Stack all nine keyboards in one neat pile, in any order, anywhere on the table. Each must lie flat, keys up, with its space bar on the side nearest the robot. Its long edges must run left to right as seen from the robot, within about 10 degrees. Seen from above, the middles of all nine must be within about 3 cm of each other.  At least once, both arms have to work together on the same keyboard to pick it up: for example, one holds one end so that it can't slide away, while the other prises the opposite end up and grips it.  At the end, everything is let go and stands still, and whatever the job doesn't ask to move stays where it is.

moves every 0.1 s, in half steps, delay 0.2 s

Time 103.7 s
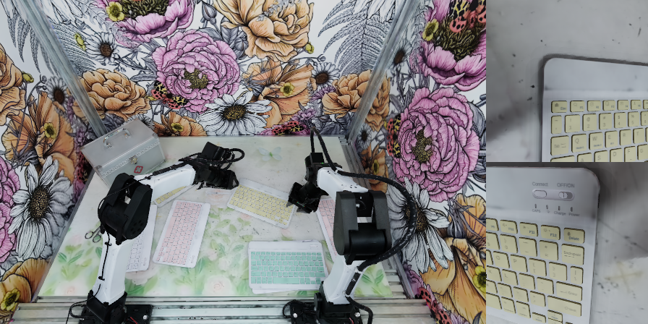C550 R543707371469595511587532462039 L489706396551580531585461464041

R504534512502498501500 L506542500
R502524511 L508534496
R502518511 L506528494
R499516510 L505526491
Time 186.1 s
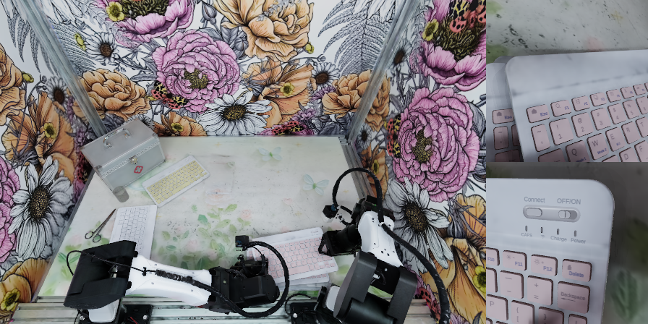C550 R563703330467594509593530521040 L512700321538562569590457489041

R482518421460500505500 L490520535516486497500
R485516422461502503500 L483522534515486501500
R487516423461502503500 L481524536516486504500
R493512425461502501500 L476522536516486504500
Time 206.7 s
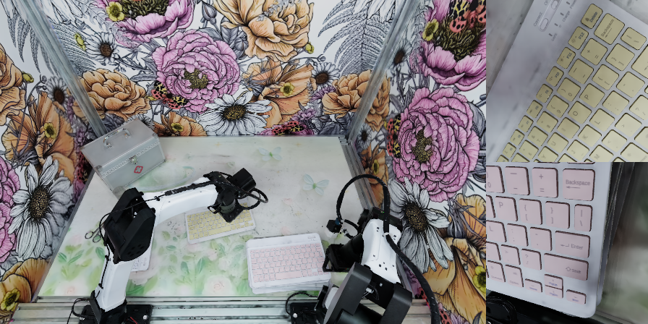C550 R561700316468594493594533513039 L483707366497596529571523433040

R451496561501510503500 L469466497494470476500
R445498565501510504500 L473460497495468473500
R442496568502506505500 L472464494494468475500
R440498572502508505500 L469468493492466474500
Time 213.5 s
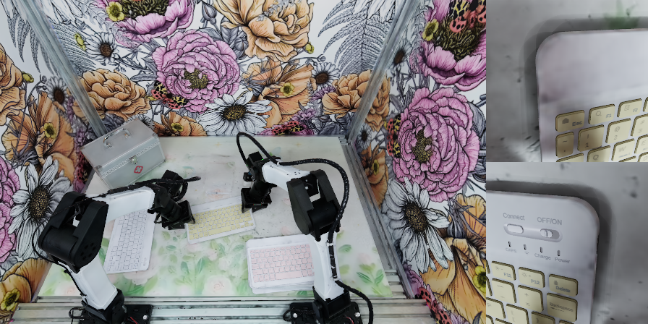C550 R503716373469594490591533523039 L449717359533594507591467525040

R494500498 L505500504
R491502497 L509500505
R491502497 L508502507
R490504499 L508502507
R490504499 L507502509
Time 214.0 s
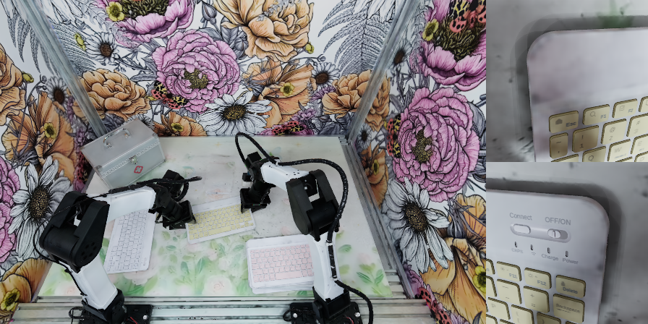C550 R501716373469594490591533524039 L450717359533594506591467525040

R489504496499500504500 L509500510503500497500
R486504497 L513500511506500496500
R480502495499498508500 L518496515507502492500
R475500493498496512500 L524494517508502488500
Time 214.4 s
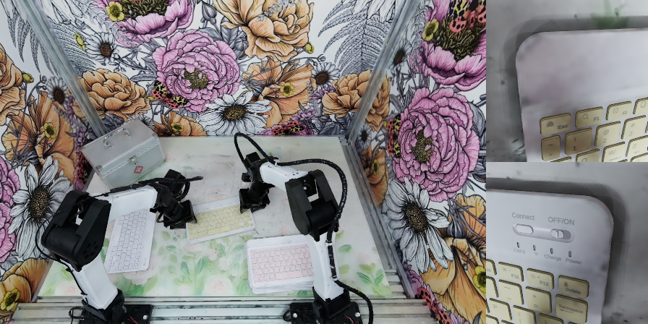C550 R501716373469595490592532523039 L451717359532594506591467525040

R470492494497496514500 L529484521511502487500
R467484492499496515500 L532476524512504483500
R462470493498494516500 L537462526515504482500
R458456493500494519500 L542448530516504480500
R461416480493494519500 L540410519511506481500
R463376468489494517500 L538370507507506481500
R459354483496494522500 L540348519512504479500
R455346495506494525500 L541338527520502475500
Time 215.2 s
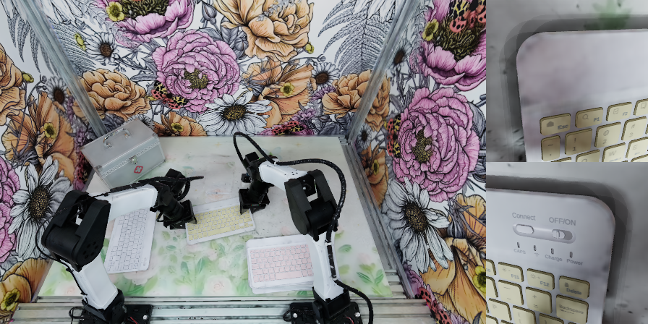C550 R501713371471595485592532522039 L451713358531595502592470526041

R474372484511496529500 L564368523525504473500
R490392475514498531500 L586396516525504471500
R513404458514500531500 L607416502525508471500
R523412453515500529500 L615418499523508470500
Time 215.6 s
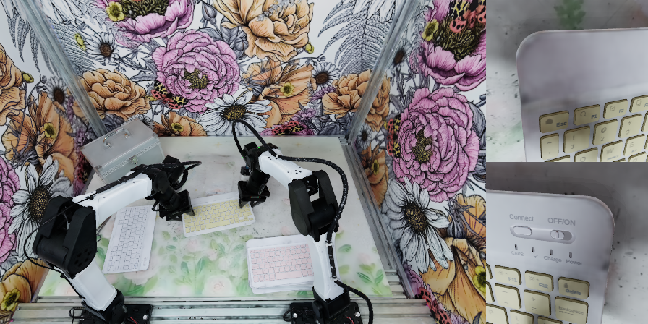C550 R502703370471595484593531521039 L452700357530595502592471527041

R525418454515500529500 L618412502527508467500
R506424472517498529500 L598412516529504468500
R508434473517498529500 L600414517529504466500
R515440465515498529500 L607414515529506466500
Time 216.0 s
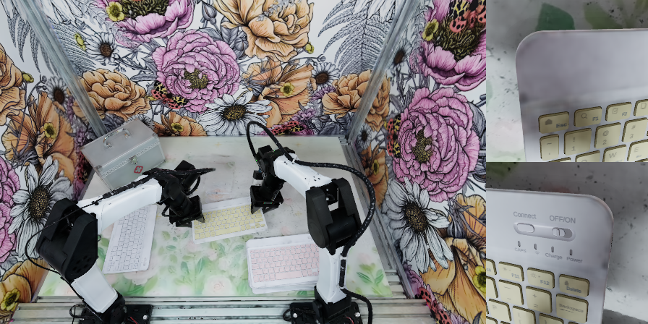C550 R513698361471594485594531516039 L462699350529596499593472523041

R530444453515500529500 L621414507528508463500
R515442465515498529500 L607416517528506463500
R512446466516496527500 L607424515528506463500
R517454464516496527500 L610430514528506463500
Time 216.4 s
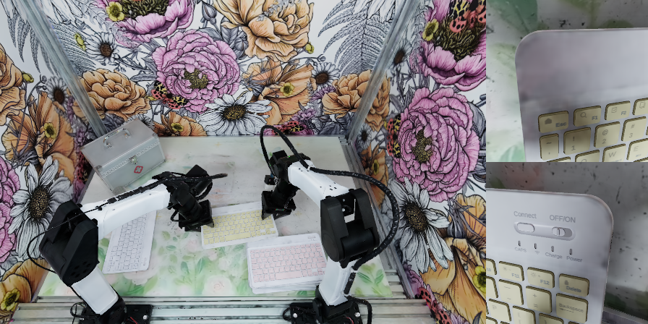C550 R522697354470594486594532513039 L471697345530596498594471519041

R530462451514498526500 L625432507526508463500
R518458462514498526500 L614432515526508463500
R517462464514498526500 L612438515524506464500
R521468459515498524500 L615446511521506465500
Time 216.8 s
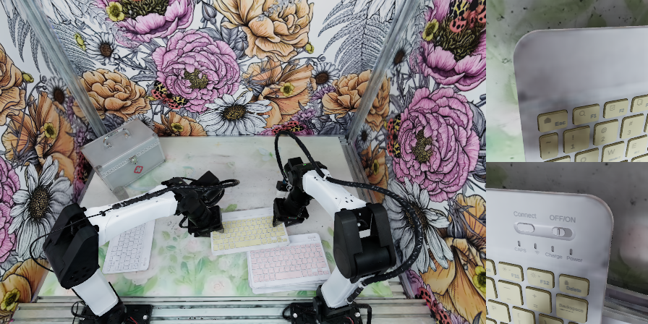C550 R531697347469594488594532511039 L479695340531595499594470515041

R532472448513500524500 L626450503521510465500
R517468459513498524500 L614448509521508465500
R517470457513498524500 L612448506519508464500
R523476453511498523500 L618446504520508462500
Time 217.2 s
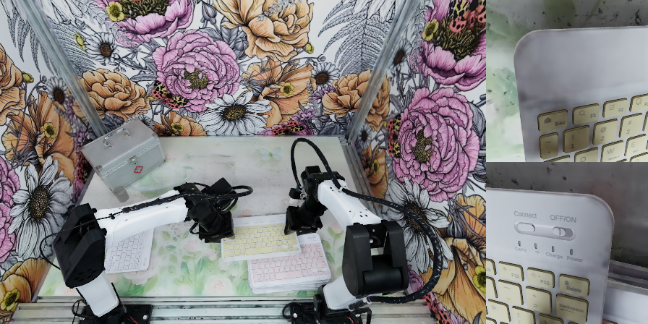C550 R539697340468594490594533507039 L488697335531595498595470511041

R525478447510500520500 L620446503520508462500
R527476444510500520500 L623446495517510464500
R530478441510500520500 L625446494517510466500
R515478452508498518500 L611442504517508464500
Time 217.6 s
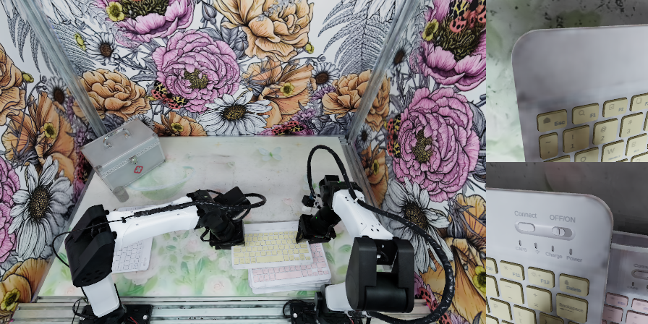C550 R547698334466593491594535504039 L496698330531595497595469507041

R511478453508498518500 L607442502515506465500
R509478452507498517500 L606442500513506462500
R516480448507504517500 L618438498514508460500
R516480450507506515500 L621436494514510460500
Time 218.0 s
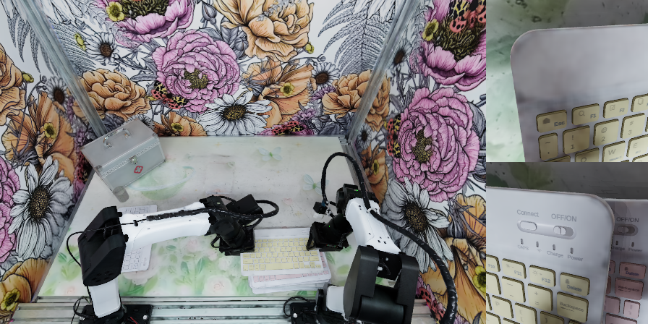C550 R555699328464593494593536501039 L503699326531595497595469504041

R502498465506502513500 L599462503513508464500
R488514474505502510500 L578486509512506466500
R475512480504500512500 L567484515512504466500
R484506490506500506500 L553484517510502472500
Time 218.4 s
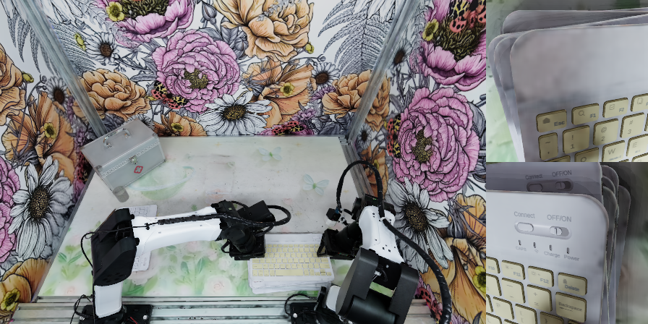C550 R560701324463593495593537497039 L509701323530595496595470501041

R496500501510500501500 L545480518511500476500
R497500501508500501500 L541478517510500478500
R497502497506500500500 L535482515509500480500
R499500497506500500500 L529484513508500484500
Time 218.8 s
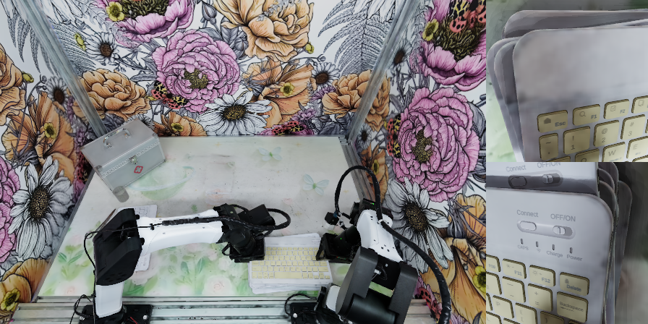C550 R560704323464593496593536497039 L509704323530595497595470501041

R501500498506500500500 L524488511507500486500
R503498499507500498500 L517492511506500489500
R505498498506500496500 L512494508505500491500
R507496498508500496500 L509494510505500493500
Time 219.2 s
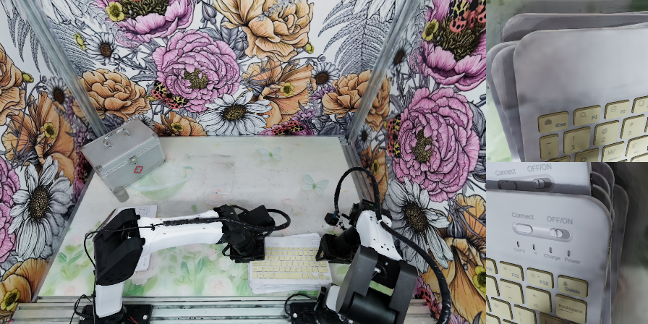C550 R561705323464593496593536497039 L509704323531595497595469501041

R511494500506500496500 L504492508505500493500
R517492500506498494500 L499488508504500495500
R520488499506498494500 L493488508504500495500
R525486501508498494500 L488484509
